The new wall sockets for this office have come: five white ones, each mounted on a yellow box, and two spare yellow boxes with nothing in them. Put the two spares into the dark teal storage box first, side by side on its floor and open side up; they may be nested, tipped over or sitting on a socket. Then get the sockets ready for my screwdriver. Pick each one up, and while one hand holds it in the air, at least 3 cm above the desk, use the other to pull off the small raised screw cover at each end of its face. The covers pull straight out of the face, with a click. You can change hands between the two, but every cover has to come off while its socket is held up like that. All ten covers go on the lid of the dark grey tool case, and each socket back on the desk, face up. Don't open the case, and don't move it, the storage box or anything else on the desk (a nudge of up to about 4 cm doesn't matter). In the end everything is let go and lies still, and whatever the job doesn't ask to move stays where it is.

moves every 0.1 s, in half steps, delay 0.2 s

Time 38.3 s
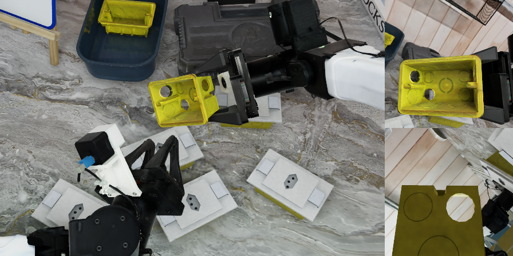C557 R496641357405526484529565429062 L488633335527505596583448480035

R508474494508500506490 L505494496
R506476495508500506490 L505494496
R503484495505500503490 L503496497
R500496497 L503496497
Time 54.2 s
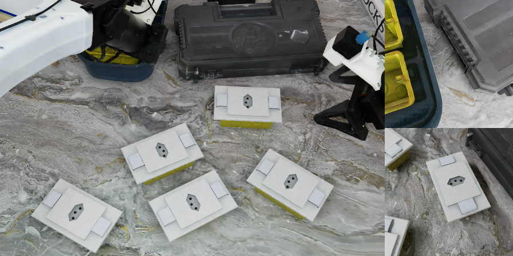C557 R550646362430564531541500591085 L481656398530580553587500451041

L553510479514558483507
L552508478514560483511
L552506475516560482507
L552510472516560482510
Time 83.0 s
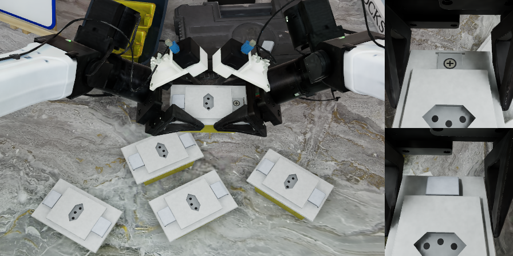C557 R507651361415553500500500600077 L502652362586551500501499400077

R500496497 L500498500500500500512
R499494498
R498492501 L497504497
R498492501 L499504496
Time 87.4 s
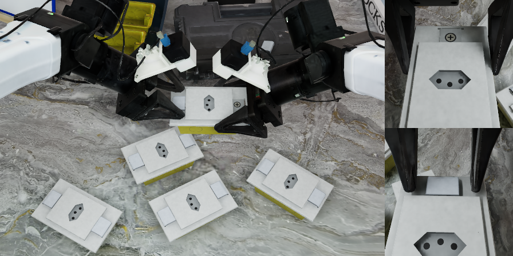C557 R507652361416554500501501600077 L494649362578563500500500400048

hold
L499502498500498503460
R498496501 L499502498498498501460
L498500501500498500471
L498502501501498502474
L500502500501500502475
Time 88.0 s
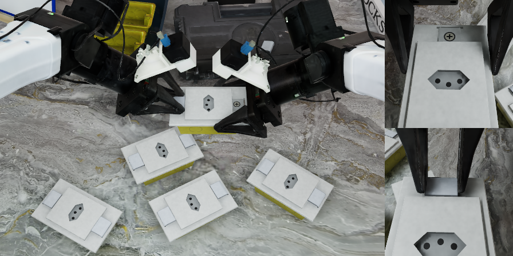C557 R507652361415553500501501600077 L494649361578563499500499400026

L500502500501500502475
L497492503
L497484505501498504490
L498476504499498506490
L498470504499498506490
R503504497 L500468503499498506490
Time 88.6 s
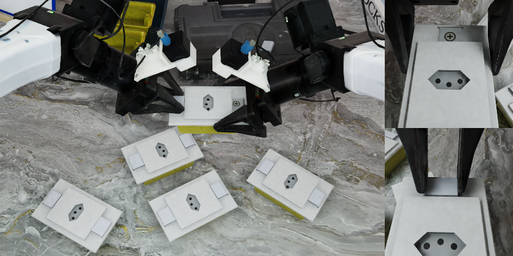C557 R507651361415552500500501600077 L493648362577564500501498400026

R505508496 L501466504501498504490
R506512498499500493490 L504462505500498503490
R507514496498502491490 L504458505501496502490
R509516498498502491490 L505452506501496502490
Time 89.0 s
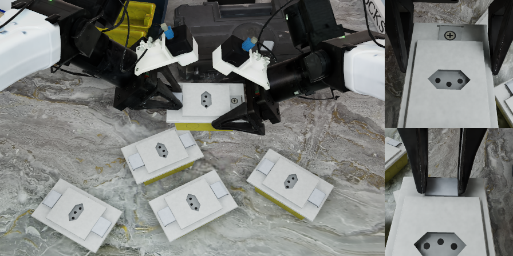C557 R506649361413549499499500600077 L493646361573569499502497400026

R509520495498502491490 L507448505
R510520497498504488490 L507452505
R510522500498504488490 L507456505504500492490
R510522500500504490490 L508456506507500489490
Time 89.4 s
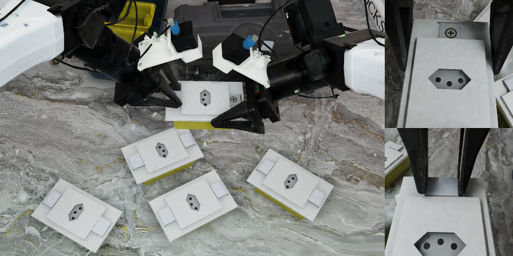C557 R505648361412548498498500600077 L492645361569573499504495400026

R510520502500504490490 L509454508507500489490
R508518501500504490490 L509452508508500488490
R507518499498504491490 L509452508508500488490
R507516499498504491490 L509452508510500487490
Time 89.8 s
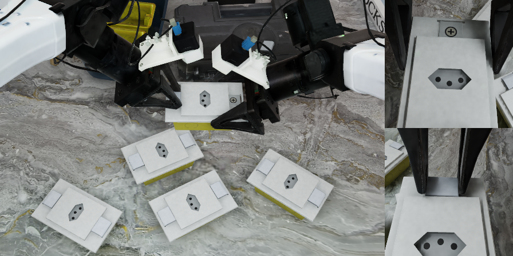C557 R505648361413549498498500600077 L492645361568574498504494400026

R507518499496504493490 L509456508508502488490
R507522499496504493490 L509460508508502488490
R507522499495504494490 L508462506508502488490
R507526499492504494490 L508470506508502488490
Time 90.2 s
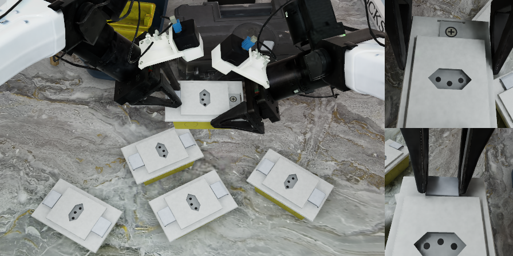C557 R505647361413549499497497600077 L492644361568574498505493400026

R500514497492502499490 L507480502505502491490
R489486506498498510490 L506504495
R485474507503496513490 L505522493
R485472507504496515490 L503526495494500505490
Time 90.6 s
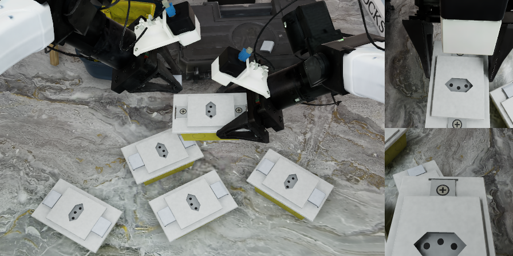C557 R508654360418558499501502600077 L493636362573569502504499400026

R485472507504496515490 L502526496494500505490
R487474506503496513490 L500526497494500505490
R491480505502498509490 L497526497494500505490
R495488504 L497524497495500504490
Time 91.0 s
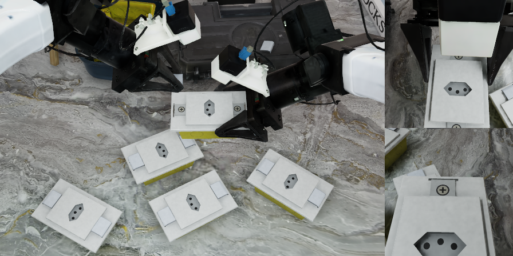C557 R507652360416554499499501600077 L493636363573568502504499400026

L497516497
L500506500
hold
hold
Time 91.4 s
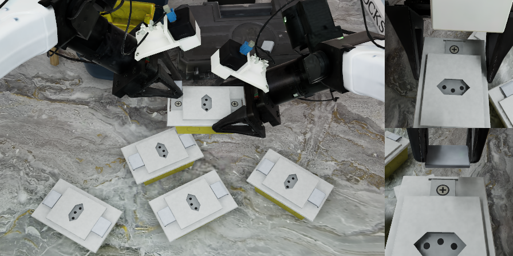C557 R506651360415552499499500600077 L493639362572569500504496400026

R520502515499502498490 L505506522501496502490
R541502531499504496490 L510514544503492500490
R560502547499506496490 L515520568502488499490
R570506546501504494490 L519516586505486496490
R569508539498500494490 L518510594506484495490
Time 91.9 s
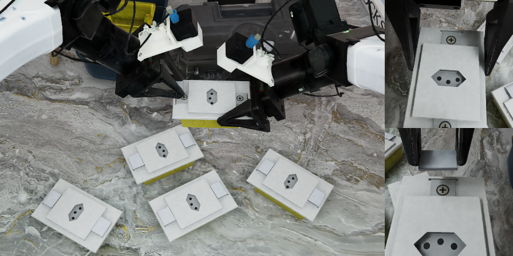C557 R511650367415552503503500600077 L494644365571570500505495400026

R551510520498496494490 L513500578507484496490
R543514514496496495490 L508500582507482496490
R540520508496496495490 L509502586507482496490
R544524515496498495490 L513506601506480495490
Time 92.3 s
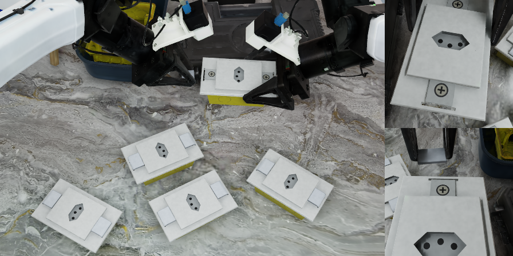C557 R522650375416554507507499600077 L498648376572569504510496401026

R533520509 L505506579505484496490
R519530497 L505508579503482497490
R503542485497494500490 L506506583505482496490
R500556484497494500490 L512504599506480495490
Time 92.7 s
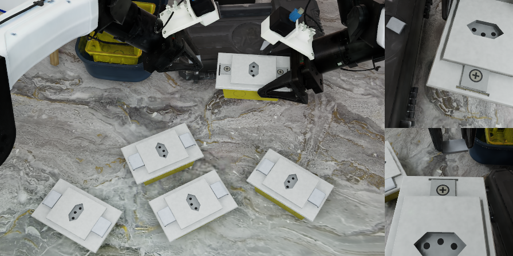C557 R528653380417555508509499600077 L501652386572568509515496401026

R497554481494494499490 L504504577505484496490
R496558483494494499490 L501510577503482497490
R494558484497494500490 L504514580503480497490
R496562483 L507512587506480498490
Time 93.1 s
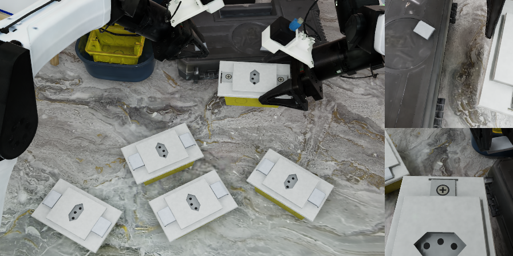C557 R528659380417556507508500600077 L503655397573567513521497402026

R496570483 L503532578505482496490
R496572483 L497546565503486497490
R494562484 L493548548503488497490
R496550483 L492542538504490499490
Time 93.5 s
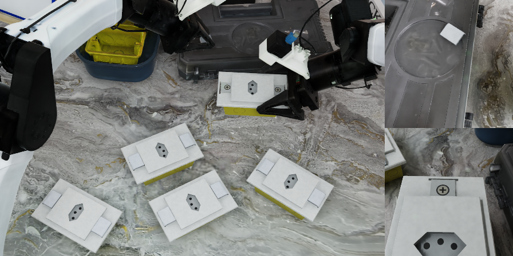C557 R528667379417556506508501600077 L506662406573566518526497404026

R496534485 L492524528506492498490
R496526483 L492516522506494498490
R495522481 L491512518504494499490
R496520477496496501490 L490508516503494500490
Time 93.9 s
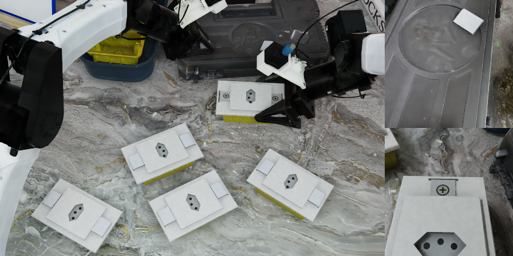C557 R528672380417556507508499600077 L506667409573566520528498404026

R496520477494496499490 L489506515500494500490
R495518475494496499490 L489506515500494500490
R496518477494496499514 L489506512500494500514
R496518477493496501513 L489506512500494500514
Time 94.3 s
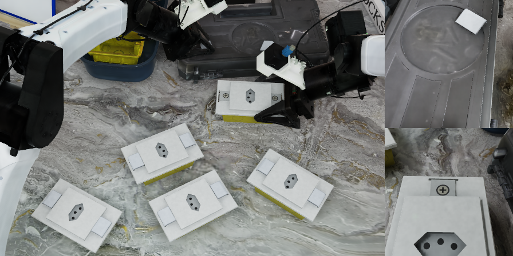C557 R528672380417555508508498600077 L506667409573565521528499404026

R499514480494496499512 L489508512498494501513
R500512484 L491506508
R503514487495500497500 L495504504
R502512490495500497500
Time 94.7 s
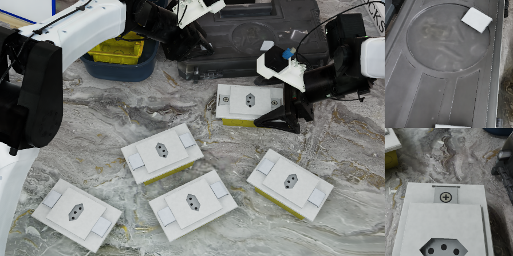C557 R527673379416554506506498600088 L505668411572565522530499405038

R509486495 L499482498
R516462497 L496470498
R529428491 L489444496
R539394488503502497500 L485418494
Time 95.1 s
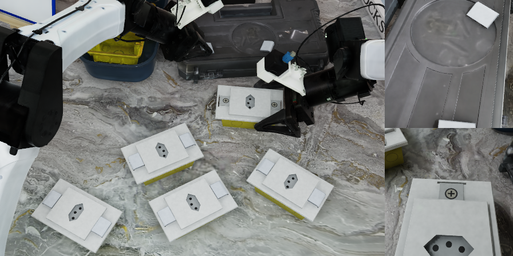C557 R528674376416555503506502600088 L505669411572566522531498405038

R547398466507512499500 L485408497
R545414445510520500500 L486408493506502498500
R538446430507524502500 L490412490506504498500
R533470431504528502500 L494418487506504498500
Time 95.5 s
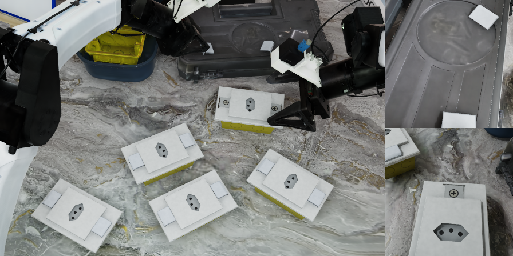C557 R534662371417555507510501600088 L502665412571567522532496405038

R535480442507530502500 L498416491509504495500
R538480442507532502500 L498422491509504495500
R528476471508524501500 L498426491509504495500
R528476471510524500500 L499426493512504495500
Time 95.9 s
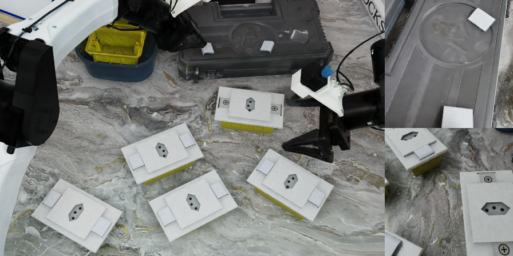C557 R539661356417554516522504597088 L502663411570568521533495406038

R532480463508526501500 L501426494513506494500
R538486440506530501500 L502426496513506494500
R528484461507524499500 L502428496513504494500
R528484461506522501500 L502428496512504495500
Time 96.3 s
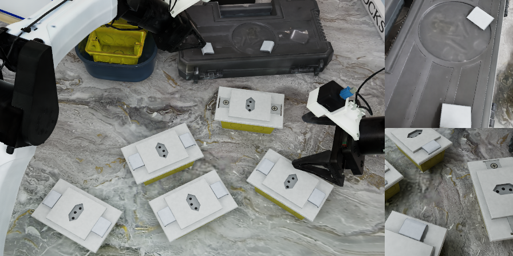C557 R544660347419553527533502594088 L501663411570568520533495406038

R530490454503524500500 L503434497511504494500
R535492442501526502500 L503452497509504495500
R525490448501522502500 L502482496
R520490458500516503500 L502508496
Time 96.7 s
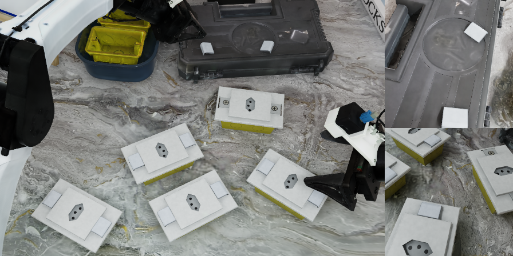C557 R548659339423552538544499590088 L501653411572565524531500405038

R514496460498512501500 L500520497
R512496464500510503500 L499520498
R509494467501508502500 L499520498
R507494474501506502500 L499520498
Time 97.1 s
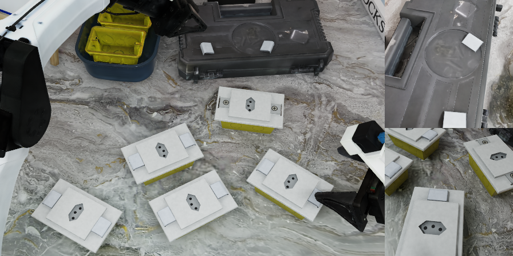C557 R552658333427551545552500585088 L502651410573565524530501405038

R506494476 L500520500
R505496478503504500500 L500520500
R505496478 L500518500
R503494479504504499500 L500518500
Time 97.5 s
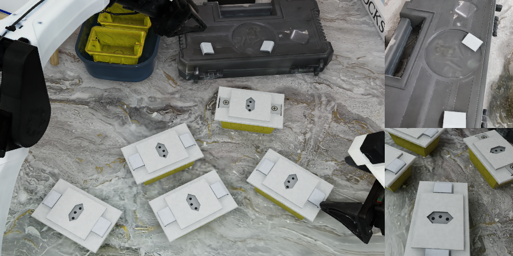C557 R553658330428551547556502583088 L501651410573565524530501405038

R503494485 L500518500
R500494490 L500518500
R498496494 L500512500
R497496497 L500506500
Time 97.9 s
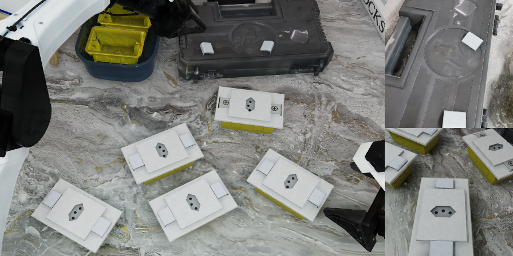C557 R554657328429551549557499582088 L501653410572565523530500405038

R499496498
R500496500
hold
L500496500
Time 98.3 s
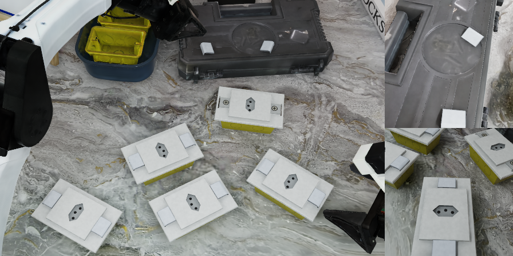C557 R554657327429551549557499582088 L501654410572566522530499405038

L500496500
L500496500
L501494502
L500494500
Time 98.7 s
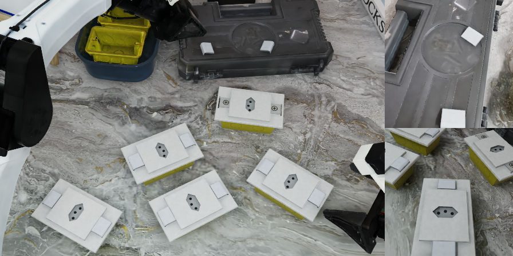C557 R554657327429550550557499582088 L501654410572566522530499405038

L500494500
L501494502
L501494502
L501494502
L501494502
L501494502
L501494502
L501494502
L501494502
L501494502
L500494500
L500494500
L500494500
L500496500
R486512509 L500494500
R476526518 L500496500
R460544530 L500496500
R463548543499508498500 L500496500
R473544556503512497500 L500496500
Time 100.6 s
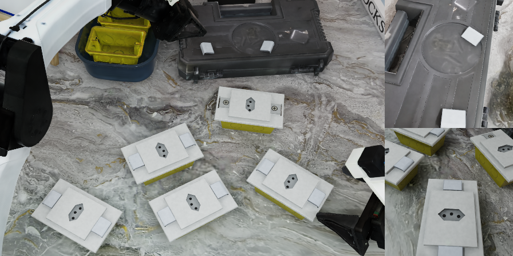C557 R549661326426549546553500585088 L501654410572566522530499405038

R490524560505518496500 L500496500
R497516559509518495500 L500496500
R498512551510516497500
R496514542510512497500 L500496500
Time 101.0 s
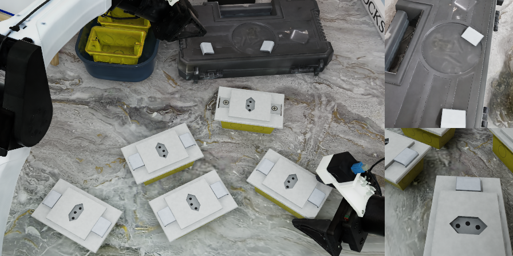C557 R543669330426551545554504584088 L501654410572566522530499405038

R498512538509510495500 L500496500
R499516530505510496500 L500496500
R501520523502510496500
R501522517499510496500
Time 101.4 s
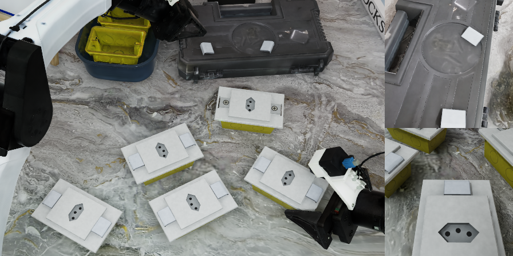C557 R542671334427548547554500584088 L501654410572566522530499405038

R500520518499508496500
R500524516498508494500
R502522512496510495500
R504522505493510495500
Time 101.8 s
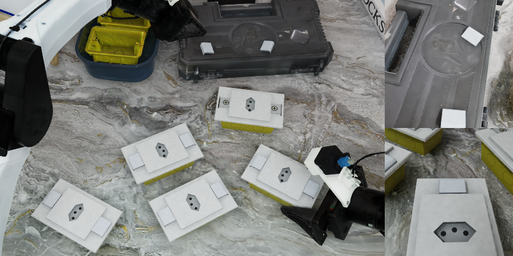C557 R541672336426547549554498584088 L501654410572566522530499405038

R507520499491510495500
R507520499491510495500
R507520499491508495500
R509522498489508496500
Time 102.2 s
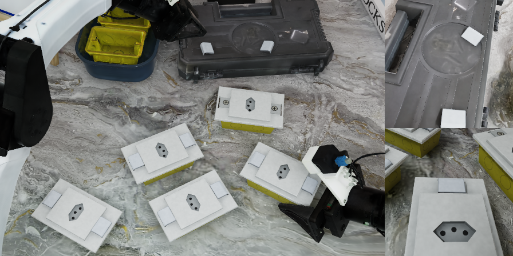C557 R540672336427546550555497584089 L501654410572566522530499405038

R507520496489508496500
R506518495490506498500
R503516495492504496500
R502514493492504499500
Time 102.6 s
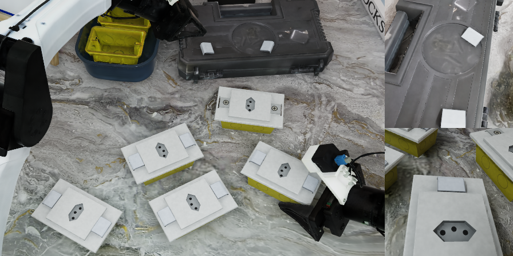C557 R541672337428547551556496583089 L501654410572565522530499405039

R501514492492502499500
R500512490492500499500
R498510488493498501500
R494492499
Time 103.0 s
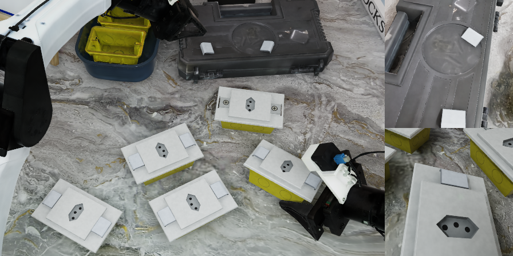C557 R542676336431551551559500580089 L501654410572565523530499405039

R494470518515494503500
R495464525521494503500
R494464524521494503500
R495468522520496502500
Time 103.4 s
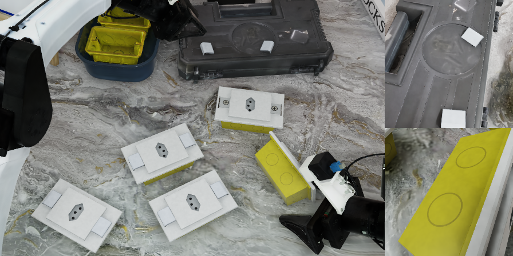C557 R542679333431556547560506580089 L501654410572565523530499405039

R497474518517496502500
R499484511510498500500
R498494504
hold
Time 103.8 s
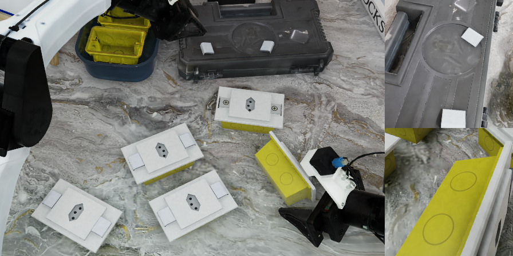C557 R541675336430551550558500582089 L501654410572565523530499405039

hold
R502504499
R502504499
R506484495
R511466491
R527438480
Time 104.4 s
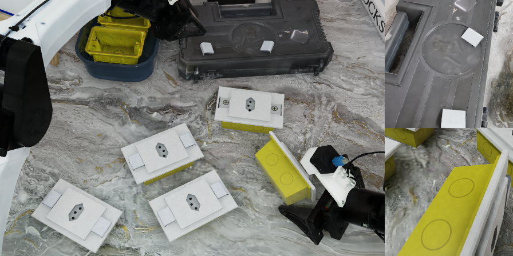C557 R541675336430551550558500582089 L501654410572565523530499405039

R540430464491500502500
R540458451483498501500
R524492441477494504500
R509518438474490506500
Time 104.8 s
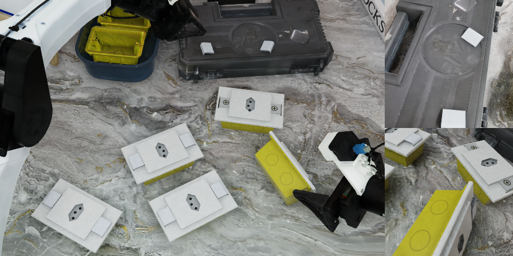C557 R548658338433546559561489579089 L501654410572565523530499405039

R505518446479492507500
R504504461487492506500
R504498468491494505500
R505496472492494506500
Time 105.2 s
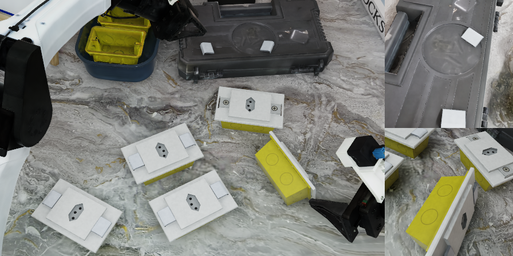C557 R551660332432550553559495580089 L501654410572565523530499405039

R504496473492496506500
R501498476492496506500
R496498480492496506500
R494500484494496508500
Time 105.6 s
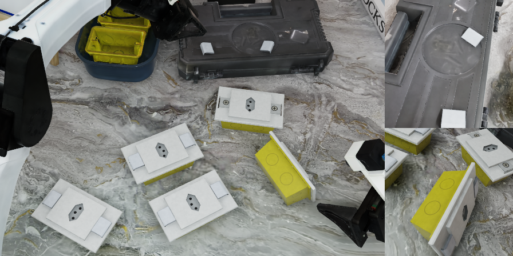C557 R553659330432551553559495581089 L501654410572565523530499405039

R494500487494498508500
R495500488494498508500
R494500489494500508500
R495500491494500508500
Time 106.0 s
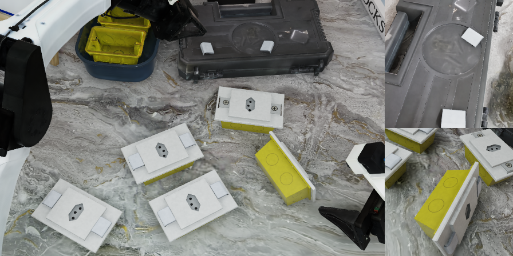C557 R553659329431551552557494582089 L501654410572565523530499405039

R496500493494500505500
R498500494495500504500
hold
hold
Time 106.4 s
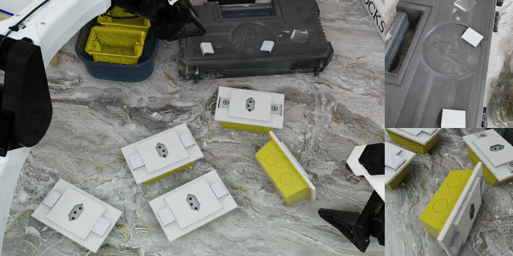C557 R552659328430550550557498582089 L501654410572565523530499405039

hold
hold
hold
R512490493496500495500
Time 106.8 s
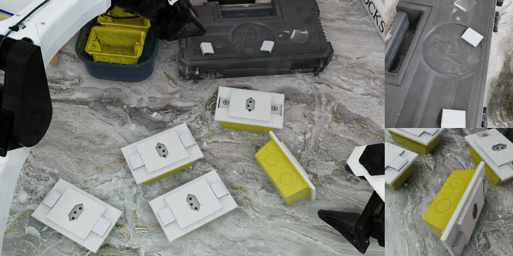C557 R552659328429550550557499582089 L501654410572565523530499405039

R526482484492500491500
R544470469488500482500
R550470451481496477500
R529486447482492481500
R502504452484488490500
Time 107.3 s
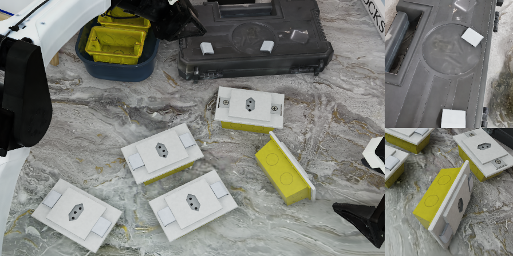C557 R561652328436555553562496579089 L501654410572565523530499405039

R483516457486486496500
R484516469487490497500
R489514478490494498500
R493514482490496498500
